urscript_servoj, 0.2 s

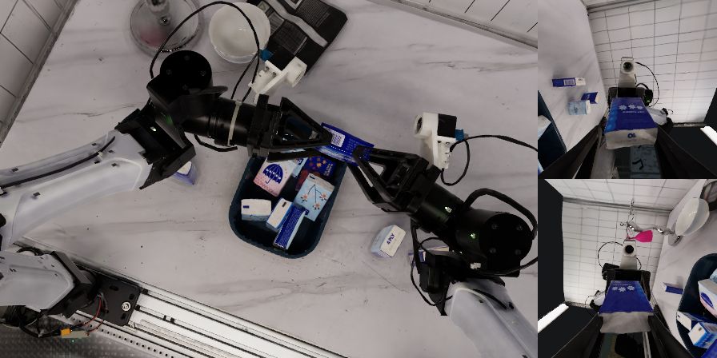R joints 15 96 36 73 -60 96, 321 -61 235, 23 97 11, 12 8 -99, 42. L joints -25 95 51 38 59 -79, 320 -5 238, 10 -99 -5, -9 -6 99, 65. Camera 145 0 751, 20 7 -98, 34 -94 0
servoj([0.2676, 1.6750, 0.6250, 1.2732, -1.0412, 1.6767]) # right
rq_move(135) # right
servoj([-0.4383, 1.6601, 0.8884, 0.6546, 1.0219, -1.3769]) # left
rq_move(71) # left

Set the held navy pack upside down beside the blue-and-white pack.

servoj([0.2678, 1.6707, 0.6162, 1.2631, -1.0400, 1.6743]) # right
rq_move(153) # right
servoj([-0.4300, 1.6570, 0.8859, 0.6524, 1.0226, -1.3749]) # left
rq_move(67) # left
